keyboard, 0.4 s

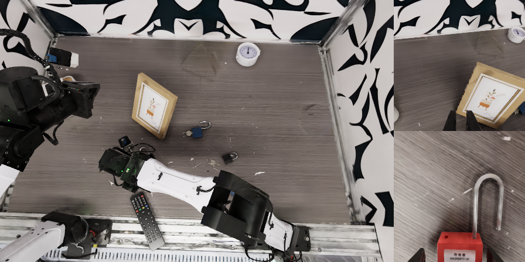R -168 754 131, -15 96 22, 86 1 51, 61. L -258 511 300, 32 56 77, 94 -13 -30, 13. Camera 777, 1 94 34, 100 -1 0

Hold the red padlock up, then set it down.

L> x1
